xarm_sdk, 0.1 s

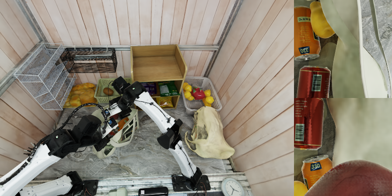R 313 99 243, 4 54 -84, 73 56 39, 71. L 185 121 227, 43 -41 -81, -79 -60 -12, 4. Camera -119 -55 879, 64 -3 -77, -4 -100 0
right.set_servo_cartesian([312.7, 99.4, 242.7, 155.1, -22.2, 137.0])
right.set_gripper_position(650)
left.set_servo_cartesian([184.9, 120.8, 226.6, -171.5, -35.4, -57.9])
left.set_gripper_position(32)

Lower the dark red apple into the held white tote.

right.set_servo_cartesian([310.3, 112.3, 202.9, 159.2, -19.0, 137.6])
right.set_gripper_position(551)
left.set_servo_cartesian([183.7, 123.4, 223.8, -170.8, -34.0, -58.3])
left.set_gripper_position(0)
